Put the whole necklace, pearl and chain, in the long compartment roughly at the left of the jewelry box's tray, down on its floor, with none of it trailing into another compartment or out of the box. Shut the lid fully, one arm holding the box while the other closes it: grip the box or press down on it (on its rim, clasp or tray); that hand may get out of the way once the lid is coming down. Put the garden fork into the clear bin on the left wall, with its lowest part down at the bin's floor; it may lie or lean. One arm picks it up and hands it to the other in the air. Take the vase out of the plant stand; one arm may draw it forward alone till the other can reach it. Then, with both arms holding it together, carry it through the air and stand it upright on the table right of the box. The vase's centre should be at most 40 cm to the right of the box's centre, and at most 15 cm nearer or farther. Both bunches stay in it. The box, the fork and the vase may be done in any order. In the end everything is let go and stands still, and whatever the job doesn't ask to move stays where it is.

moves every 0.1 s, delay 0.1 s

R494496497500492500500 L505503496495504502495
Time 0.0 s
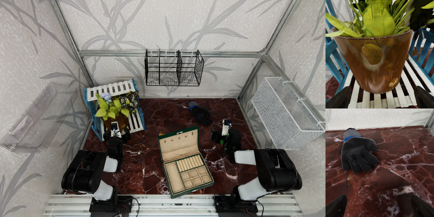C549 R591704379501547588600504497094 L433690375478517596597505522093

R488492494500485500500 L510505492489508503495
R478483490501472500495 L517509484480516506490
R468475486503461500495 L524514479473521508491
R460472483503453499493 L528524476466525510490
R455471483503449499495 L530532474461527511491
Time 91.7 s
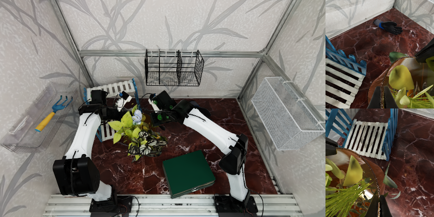C549 R487659368452578540581522554005 L462655373570557543563478426006

R501498502 L502502498
R501498502 L502502498
R500499502 L501503498
L501503498
L501503498
L501503498
L501503498
L501503498
L501503498
R506499502 L506503500
R512498503 L512502502
R522496506 L522500504
R528494509 L528497507
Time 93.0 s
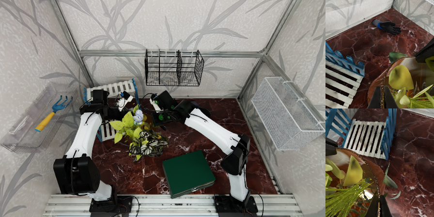C549 R490659368452578540582523553005 L464655374571557541562477425006

R532493511 L532496509
R533492512 L533495510
R536493514503499500500 L535496512502498501500
R537494515503498500500 L537497513502497501500
R540495515504499500500 L539499513502497501500
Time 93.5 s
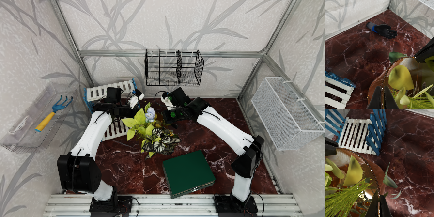C549 R504658370453579539582523552005 L479654376572557539561475425006

R541496515504499500500 L541499513502498501500
R530496513504499500500 L529499511502497501500
R529495515505498501500 L528499512503497501500
R531496515504498501500 L530500512502497502500
R527496513504499500500 L527500511502498502500
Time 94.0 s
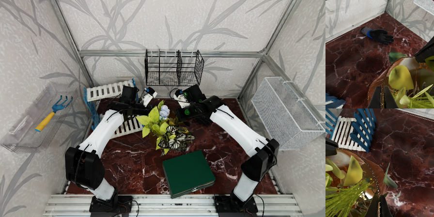C549 R520658372454580539583524551005 L494654379572557539561475424006

R530495514505499500500 L530499512502498501500
R532495513505498500500 L531500510502497501500
R527496512504498500500 L526501509502497501500
R530495513504498500500 L529501510502497501500
R531496514505498500500 L531501511501497502500
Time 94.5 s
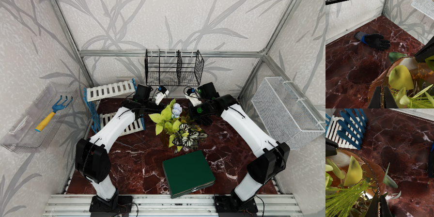C549 R534658375454580539584524550005 L509654382573556539560475424006

R527496512505498500500 L527501510501497502500
R530496512505498499500 L530502510501497501500
R531496513504498499500 L530502510501497501500
R525496513504497500500 L525502510501497502500
R529496513505497499500 L529502511501497502500
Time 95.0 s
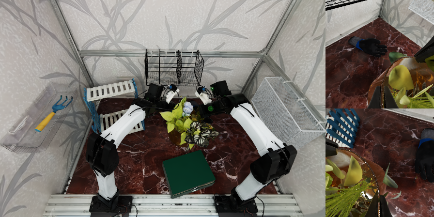C549 R548658378455580539584523548005 L522654385574556538558474423006

R531495514505497499500 L531501510502497502500
R525495513505497500500 L524501509502496502500
R528496511505497499500 L527502507502497501500
R530495511505497499500 L530502507502497501500
R523494511506497499500 L523501508502497502500
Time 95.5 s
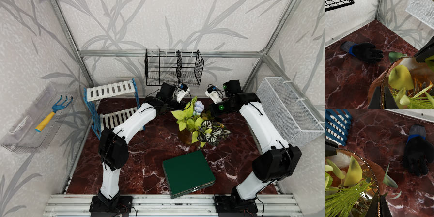C549 R561658379456581539585523547005 L536655387575556537558474422006

R526495509505497499500 L526502506502497502500
R527496507506497500500 L527503504502497502500
R533497505506497499500 L533504502502497502500
R536499502506498499500 L537506500502497501500
R534502499505498499500 L534509496501498502500
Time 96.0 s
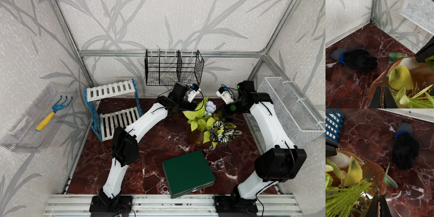C549 R575659379458581541587522545005 L550656387576554535555474421006

R531504497505498500500 L532512495501498502500
R527505494505499500500 L529513492501499503500
R525506491505500500500 L527513490501500503500
R522507487506501500500 L524514487501502503500
R519507484506502500500 L521515485501502503500
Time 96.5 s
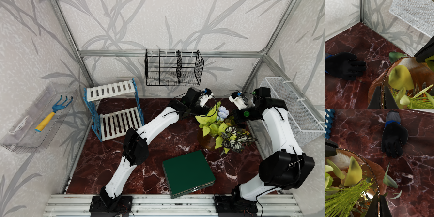C549 R590662371461582542589523539005 L565659381578554531551473418006

R517508482506503500500 L519516483502503503500
R516508483507503500500 L518516484502503503500
R514510485507503499500 L516518486502504502500
R512512487506503499500 L515521488502504502500
R508515491505502499500 L511524491501503502500
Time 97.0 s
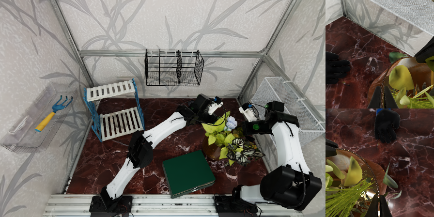C549 R598667357464582545593525528005 L575664369580556520542472413006

R506516494505501499500 L508526494501502502500
R503518497504501499500 L504527496500502502500
R501518499504501499500 L503528497500502502500
R500516504505499498500 L500526501
R500514507505498498500 L500524504
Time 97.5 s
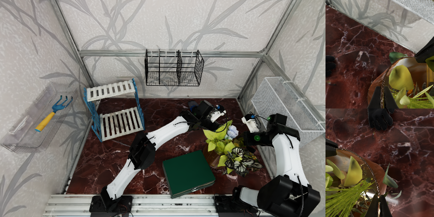C549 R599676348467583545594528519005 L578673362580559511535469411006

R499512512506497497500 L498522507503498500500
R498510514507496498500 L496519508503497501500
R497504515508495498500 L496512509504496501500
R497503515506495499500 L495511508503496502500
R496503514505495499500 L494510507503496503500
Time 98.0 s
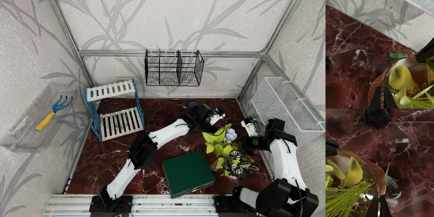C549 R600680347469583547595525517005 L579678361582557509532468411006

R496503513504495500500 L494510507503496503500
R496503513504495500514 L494510507503496503514
R496503513504495500509 L494510507503496503508
R494503511503494501500 L495508505502496503500
R490504506501494503500 L498505502502497502500
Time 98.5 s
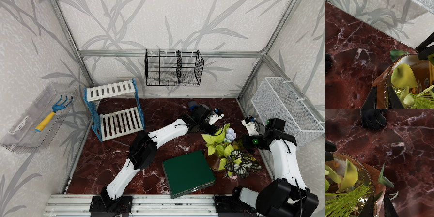C549 R602680349472582550596522517015 L578679362581557509533468411016

R490504501499495503500 L498506503502497502500
R490504497498496502500 L498506503501498502500
R491504495497497502500 L499506502
R494497494497497502500 L499499503
R497490494496498503500 L498492504
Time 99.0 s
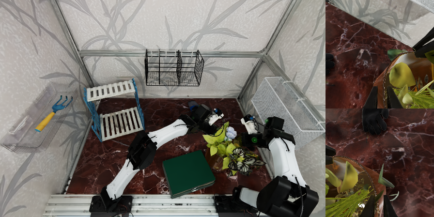C549 R601680352471581552596521520014 L577679363581557512535470411015

R499481498497499502505 L495484506500500501504
R500473504498500502505 L493476509
R499462517501500501506 L487467513501501498506
R498455526503500500500 L483458514501502496500
R495453531503501501505 L480452512500503495505
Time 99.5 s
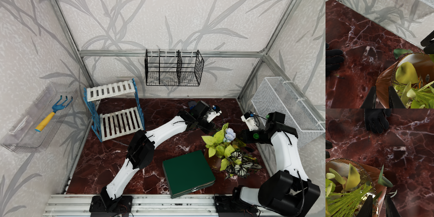C549 R601675354469583546595523522021 L572675367577562515540472413020

R495454531502502501500 L479446508500504494500
R497466519501503502500 L489451499501506493500
R498478508501503502500 L498460492501507492500
R498487498501503502500 L505468487501507492500
R498487498501503502500 L508468488501507491500
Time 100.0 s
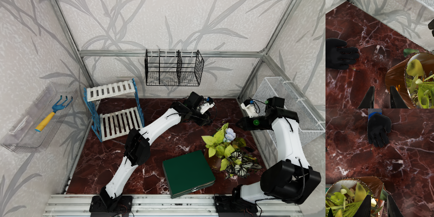C549 R601665363469583547595523523025 L563670374574565517544473414023

R499486500503502501500 L509466488502507491500
R499486500503502501500 L509465489502506490500
R499486501504501501500 L508467491502505491500
R499488501504501501500 L507472493502504492500
R499491500503500501500 L507480496502503494500
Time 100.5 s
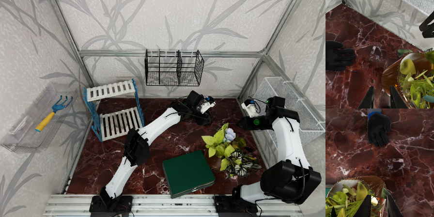C549 R601664363469583547595524521025 L564665371577562514540471413023

R498493500 L505491498501502497500
R498494500 L503500500
R498497500 L502505501
L501507502
L500507502
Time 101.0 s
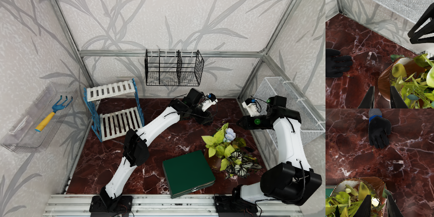C549 R600662363469582548595524521025 L565659370580558513536471411023

L500507502
L501507502
L501507502
L501507502
L500507502
L500507502
L500507502
L500507502
L500507502
L500506501
L500504501
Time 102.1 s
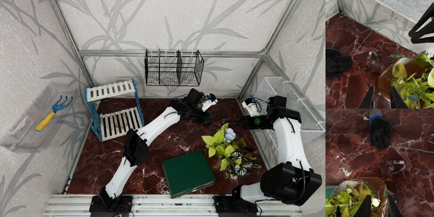C549 R600662363468581548595524522025 L565660370580558513536471411023

hold
hold
hold
hold
hold
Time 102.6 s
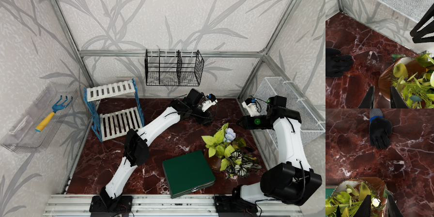C549 R600662363468581548595524522025 L565661371580559513536471411023

done
